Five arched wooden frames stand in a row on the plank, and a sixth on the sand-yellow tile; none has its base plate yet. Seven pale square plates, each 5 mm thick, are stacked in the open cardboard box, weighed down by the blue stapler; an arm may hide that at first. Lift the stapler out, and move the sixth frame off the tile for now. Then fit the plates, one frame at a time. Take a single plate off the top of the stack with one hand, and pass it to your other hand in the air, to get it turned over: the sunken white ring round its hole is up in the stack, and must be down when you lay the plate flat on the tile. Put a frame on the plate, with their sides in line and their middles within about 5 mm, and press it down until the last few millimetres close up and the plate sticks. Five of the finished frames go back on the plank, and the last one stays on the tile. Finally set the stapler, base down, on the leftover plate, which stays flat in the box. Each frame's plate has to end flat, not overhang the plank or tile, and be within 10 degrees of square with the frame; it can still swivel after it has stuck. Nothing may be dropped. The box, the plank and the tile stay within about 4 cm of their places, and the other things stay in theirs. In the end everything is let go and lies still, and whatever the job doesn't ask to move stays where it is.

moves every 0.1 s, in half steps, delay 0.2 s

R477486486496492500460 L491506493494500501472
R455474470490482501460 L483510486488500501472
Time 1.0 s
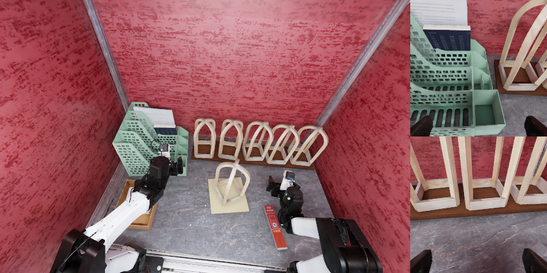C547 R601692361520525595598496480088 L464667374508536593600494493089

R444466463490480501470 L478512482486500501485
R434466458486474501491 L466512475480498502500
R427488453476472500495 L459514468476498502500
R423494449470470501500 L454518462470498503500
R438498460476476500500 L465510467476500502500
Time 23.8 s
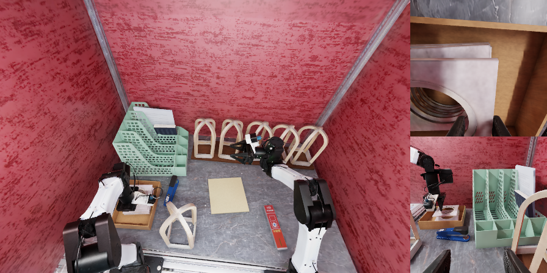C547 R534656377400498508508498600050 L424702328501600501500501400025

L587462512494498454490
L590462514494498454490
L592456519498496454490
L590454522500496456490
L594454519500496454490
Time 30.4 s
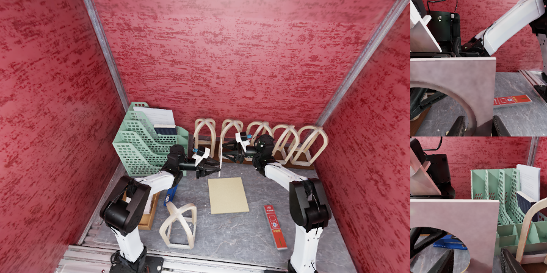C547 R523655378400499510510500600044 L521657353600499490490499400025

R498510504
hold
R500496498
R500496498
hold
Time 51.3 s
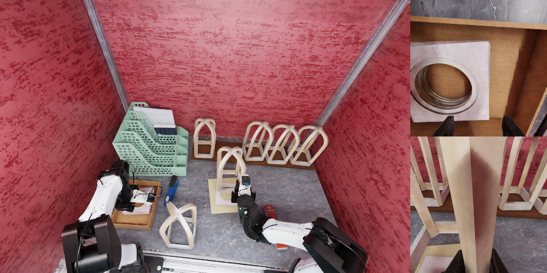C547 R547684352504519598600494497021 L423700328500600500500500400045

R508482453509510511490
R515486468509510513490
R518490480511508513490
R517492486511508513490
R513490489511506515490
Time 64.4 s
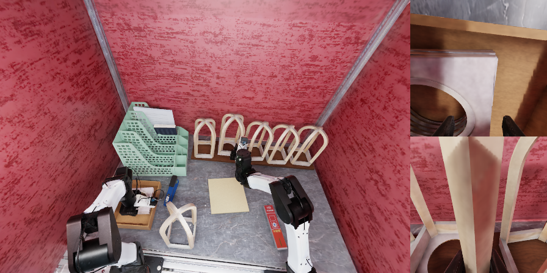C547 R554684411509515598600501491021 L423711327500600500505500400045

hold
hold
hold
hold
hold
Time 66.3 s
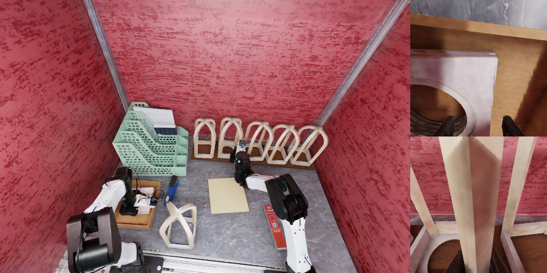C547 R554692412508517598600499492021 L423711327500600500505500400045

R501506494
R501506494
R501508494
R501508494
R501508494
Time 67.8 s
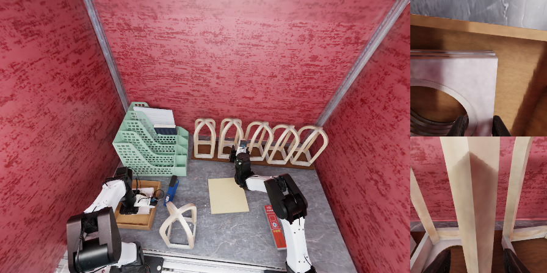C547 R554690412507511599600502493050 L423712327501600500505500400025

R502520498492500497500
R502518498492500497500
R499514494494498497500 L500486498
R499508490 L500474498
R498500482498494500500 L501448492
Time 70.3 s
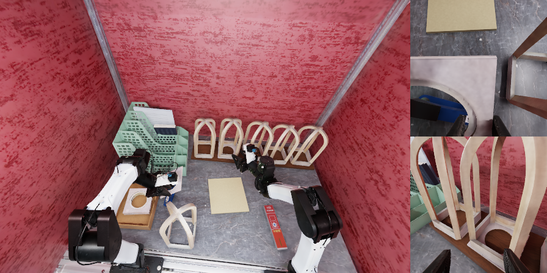C547 R547678391445514582583502555050 L468683337563578500501499400025

R469416471516452504500 L592438542509498451490
R471422471516456504500 L586440540508500453490
R473426468516454504500 L588442538505502451490
R471430467515452505500 L588442538503502449490
R475434470514456503500 L582444535504502453490
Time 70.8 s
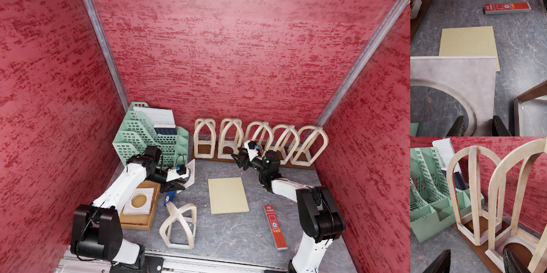C547 R543671388426509567567503574050 L484676341580561500499500400025

R475444470512456503500 L581444533503504451490
R475456468508454503500 L584442536503506449490
R479466472506458503500 L577444533504506453490
R479476474504456504500 L580440537503506451490
R481482474500458504500 L576436537506506453490
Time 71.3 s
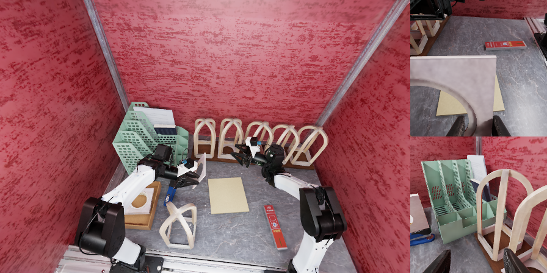C547 R539662384413503549549499587050 L498671344591542497498498400025

R481482474500460504500 L572434535506506453490
R488484479500470502500 L549440530509506465490
R490482481500474502500 L540440524511504467490
R493484485500476502500 L536442521513504471490
R493486489500478502500 L536450517512506473490
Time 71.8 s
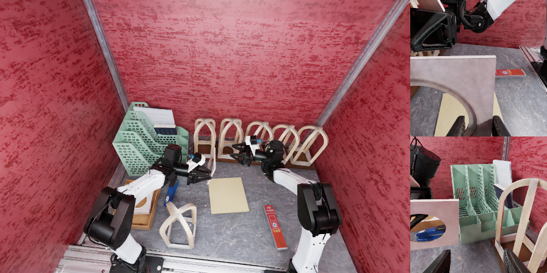C547 R535659380404501526526498596050 L512666349598519493495494400025

R495488492498482502500 L531454513512504477490
R497488492500484502500 L523456512512502479490
R497486494502486502500 L519458510512502481490
R498486496502488502500 L517462510512502483490
R498486496502488502500 L517466508510502483490
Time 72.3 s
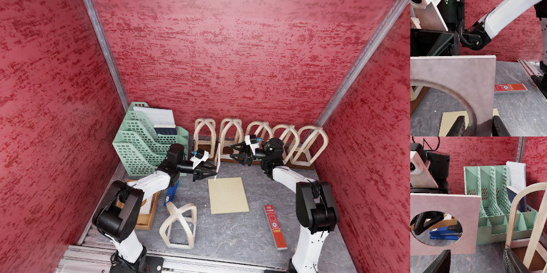C547 R534658378401500516516499599050 L518662352599508491492494401025

R498488496502488502500 L517466508510502483490
R498488498502490502500 L513466507513500485490
R500490500502494502500 L507468505513500489490
R500490502 L502468504515498491490
R500490504 L502472504513498493490
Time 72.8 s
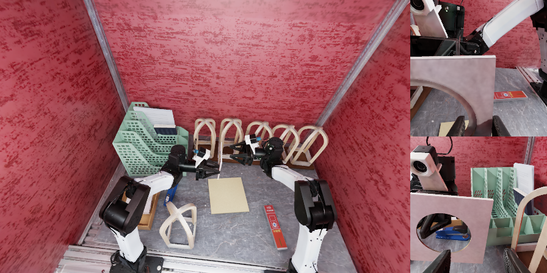C547 R534657377400499510510499600050 L521661353599503490490493401025

R500492504 L502474504513498493490
R500494504 L502474504513498493490
R500496502 L501476506513498493490
L501480506510498495490
L500486504508498495490
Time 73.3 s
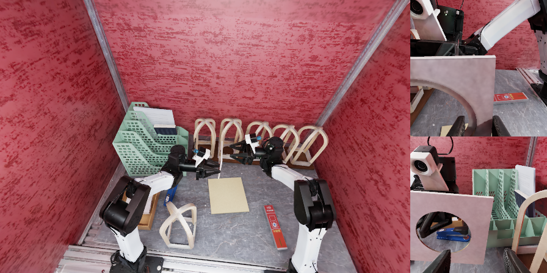C547 R533656377400498508508498600050 L521659353599501490490495401025

L500490504
L500494504
L500498504
hold
hold
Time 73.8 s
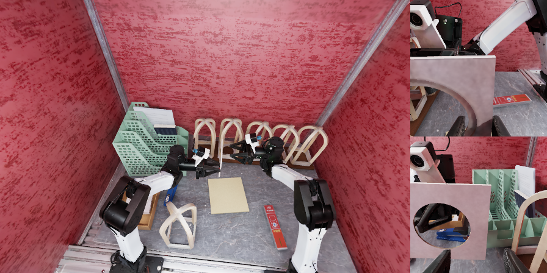C547 R533656377400498508508498600050 L521657353599499490490500401025

L500504502
L500504502
L500504502
L500504502
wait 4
R482504504498502498493
R469506507496502498493
R461508508494502499500
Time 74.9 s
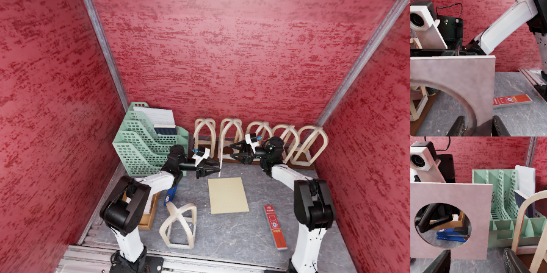C547 R533656377400498508508498600049 L521657353599499490490500400025

R459508508494504499500
R458510506494504499500
R465508507
R471506507
R471506507
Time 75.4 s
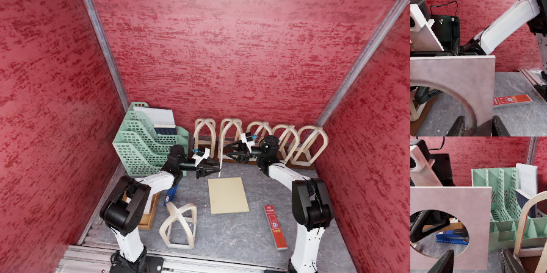C547 R529656378400499509509501600044 L521657353599499490490500400025

R470506505
R470504505
R474504502
R480504502
R486504501
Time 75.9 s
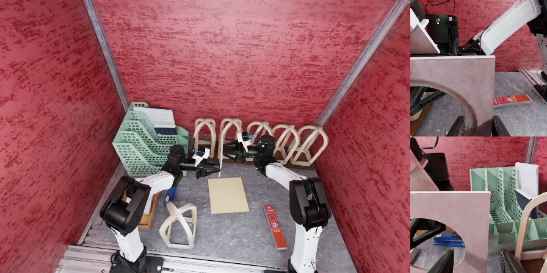C547 R525657379400499510510502600044 L521657353600499490490500400025

R488504501
R488504501
R488504499
R490502499
R494502499
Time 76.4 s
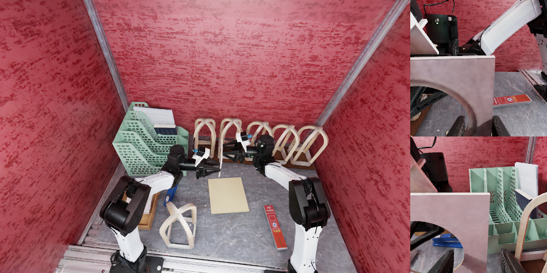C547 R524657379401500510510502599044 L521657353600499490490499400025

hold
hold
hold
hold
R500500500500500500460
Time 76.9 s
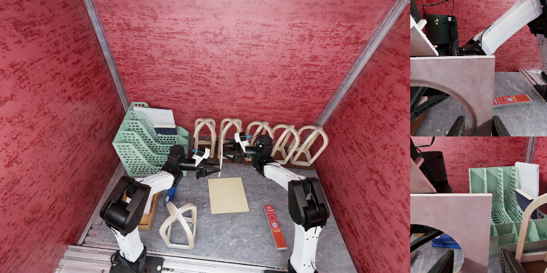C547 R523657379401500510510501599044 L521657353600499490490499400025

R500500500500500500460
R502500502500500500476
R500500502500500500476
R502500502500500500476
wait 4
L500500500500500500522
L500500498500500500522
L500500498500500500519
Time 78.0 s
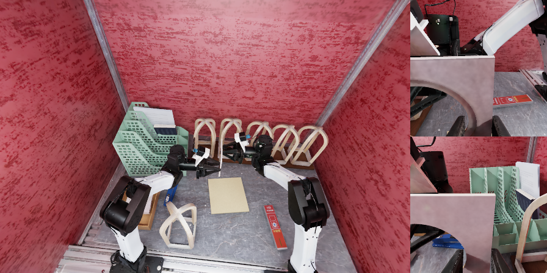C547 R523657379401500510510502599025 L521657353600499491491499400025

hold
R500494498
R500494498
R500496498
R500496498
R520500494499500494490 L484500500
R539504492499498488490 L468500501
R537508488498496476490 L443510491501500510500
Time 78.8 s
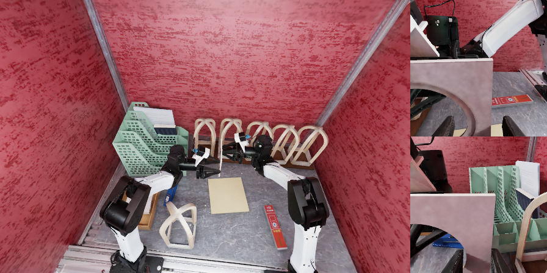C547 R523658379401500510510502599025 L521657353600499491491499400045

R531502485497496470490 L422516481504496520500
R515496472499492468490 L419516471506496524500
R511508463494492462490 L420528457505496532500
R508524459488492459490 L423552451500496538500
R508536461486494461490 L433556454498498538500
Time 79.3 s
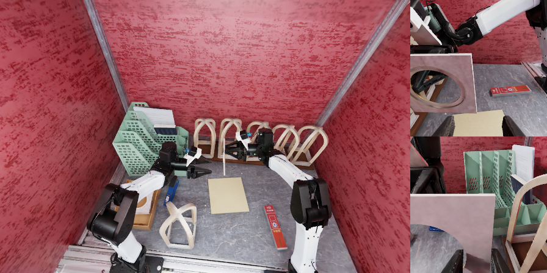C547 R528660382402515511512500599025 L510657353600507495494501400045

R506560461480492458490 L429554452498496540500
R504580461474494456490 L423554451500496544500
R501572466476494460490 L427546455500496540500
R500562460478492460490 L423542455500500542500
R503554464480492458490 L420542457500502542500
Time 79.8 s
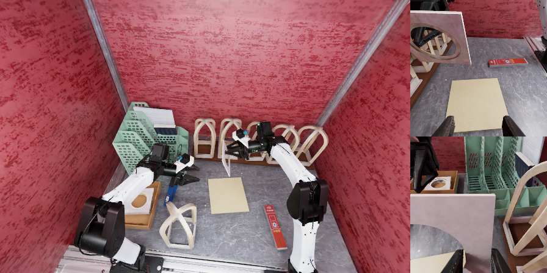C547 R530662381408538511510497599025 L497666348596529499499501400045

R503548468482492461490 L424536461500502538500
R503554464482494459490 L420538461498504540500
R504560461480494458490 L418540462496506543500
R503554464482496461490 L425532469496506539500
R503556466482496461490 L421538467494506541500
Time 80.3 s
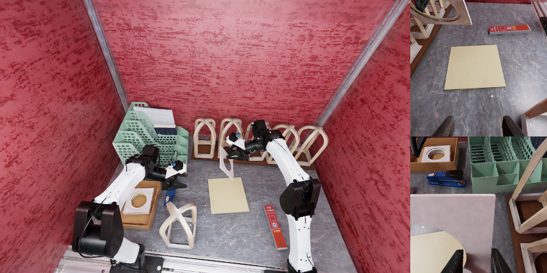C547 R531668379420560507508499600025 L483673344586551502501502400045

R507558463482496459490 L418544465492506543500
R505554469484496463490 L425540467490504539500
R505558467486496461490 L421540467490504541500
R507562463486498457490 L418540465492504543500
R507556465486498461490 L425536469492504539500
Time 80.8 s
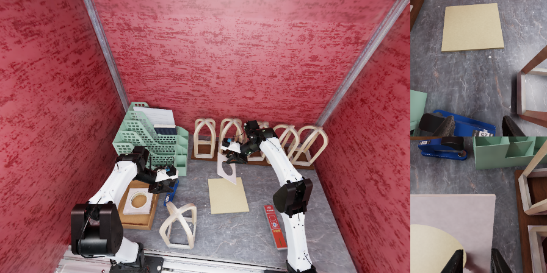C547 R531676376436577504506500600025 L468680342571571503501503400045

R507562465488498459490 L422536465492504539500
R511568465488500457490 L420536459492504541500
R511566467488502461490 L426534457491504537500
R511572463488504459490 L423536451492504539500
R511570463492504459490 L419536449492504541500
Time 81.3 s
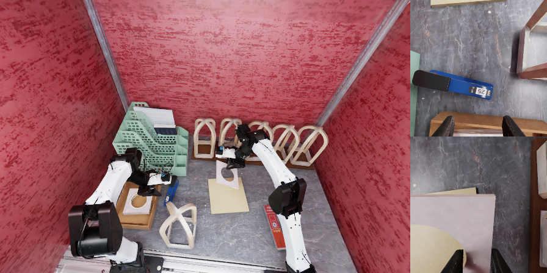C547 R532685373457590502504499600025 L453688340551586503501503400045

R511560467494504462490 L427532453492502539500
R511558467500504462490 L424534457494502541500
R511554471504506461490 L420536459494502543500
R511546471505506465490 L424532461496502539500
R508530481508506475490 L426530463495502537500
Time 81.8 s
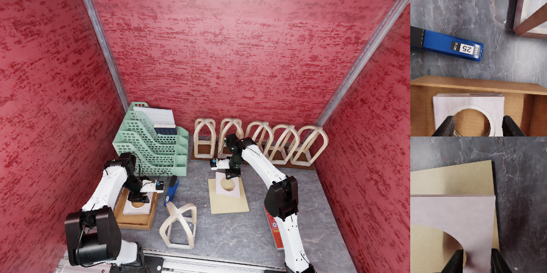C547 R534701367482598497504503600025 L440694335529596502501502400045

R505520489509506485490 L435526466497502534500
R507514491507506489490 L441524467495502531500
R503508490505506493490 L449520471496502526500
R499500488504504496490 L460514476496502520500
R495500486 L474508478495502515500
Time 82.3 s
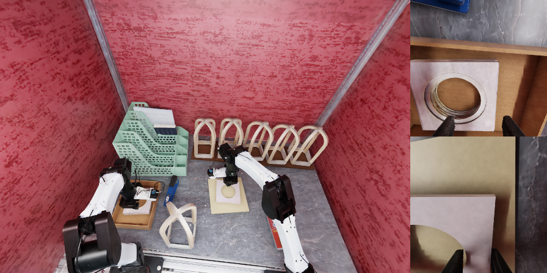C547 R535712365497600499506501600025 L427700331508600502501502400045

R495500486 L486504481495504509500
R497504484 L492502481494502503500
R496506482 L498502480494502501500
R496508480 L500502478494502501500
R496508482 L500502480494502501500
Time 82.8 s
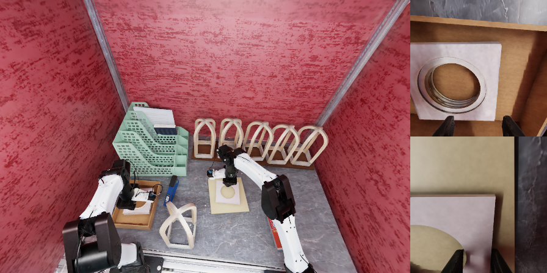C547 R535715366498600501507499600025 L423701330500600503501503400045

R496504480 L500502480494502499500
R496502480 L500500484
R496502480 L503502486
R496502480 L503500490
R496504480 L504500496
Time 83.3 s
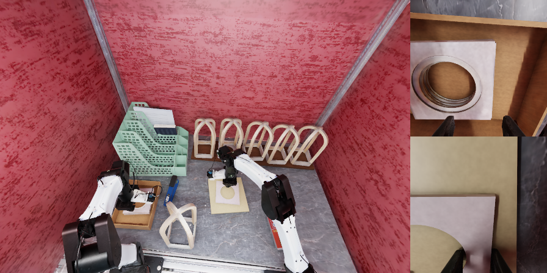C547 R536716366498600502507498600025 L422701329500600501500501400045

R496504482
R496506482
R497506484494502499490
R499506484494502499490
R499506484494502501490
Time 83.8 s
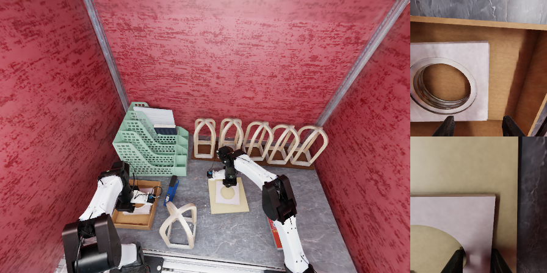C547 R535715365499600503507497600025 L423701328500600500500500400045

R497506484494502501515
R497506484494500501515
R497504488494500501513
hold
R504496504
R505496506
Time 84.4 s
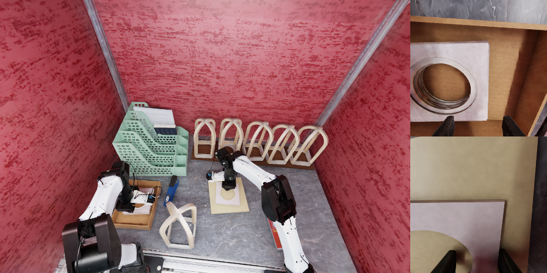C547 R534716363499600501507499600039 L423701328500600500500500400045

R505496506
R505496508
R503458512504500502500
R504416518506500503500
R497406528507512515500
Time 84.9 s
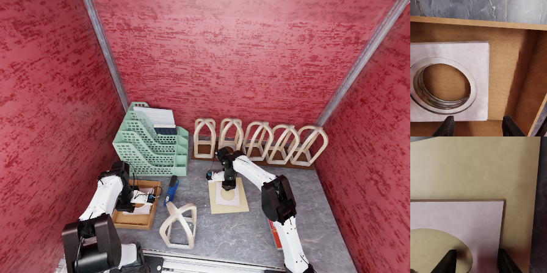C547 R534715362499600500507500600039 L423701328500600500500500400045

R495416531506522526500
R492450525505530532500
R486466525506536538500
R475468532512538541500
R468464541518540544500
